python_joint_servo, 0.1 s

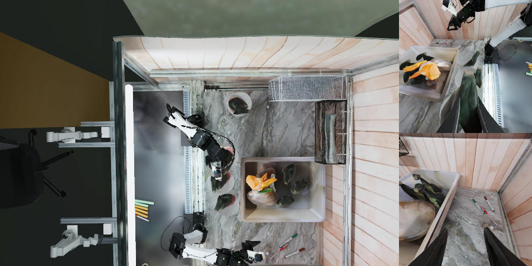R joints -17 58 51 -21 -23 -13, 339 -337 260, 88 16 -44, 17 -99 -1, 60. L joints -37 54 86 -72 30 30, 116 110 368, 21 -80 -56, -98 -19 -10, 23. Camera 44 358 2020, -1 -3 -100, 100 -2 -1
right.servo_j([-0.289, 1.021, 0.893, -0.375, -0.408, -0.224])
right.gripper.move(0.060)
left.servo_j([-0.649, 0.950, 1.502, -1.262, 0.532, 0.525])
left.gripper.move(0.023)

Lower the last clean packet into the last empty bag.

left.servo_j([-0.741, 0.918, 1.425, -1.178, 0.429, 0.446])
left.gripper.move(0.000)
